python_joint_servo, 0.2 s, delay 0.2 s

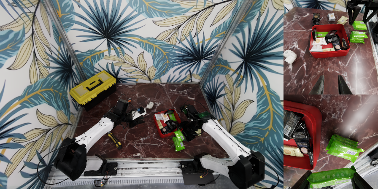R joints 17 66 52 -70 -12 82, 171 -215 118, 0 22 -98, -90 -43 -10, 65. L joints -29 77 51 -21 41 35, 251 42 173, 12 -83 -55, -99 -16 2, 22. Camera -109 70 895, 62 -3 -78, -2 -100 2
right.servo_j([0.297, 1.155, 0.907, -1.223, -0.204, 1.436])
right.gripper.move(0.065)
left.servo_j([-0.501, 1.345, 0.893, -0.359, 0.718, 0.613])
left.gripper.move(0.022)

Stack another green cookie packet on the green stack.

right.servo_j([0.307, 1.074, 0.783, -1.217, -0.192, 1.785])
right.gripper.move(0.063)
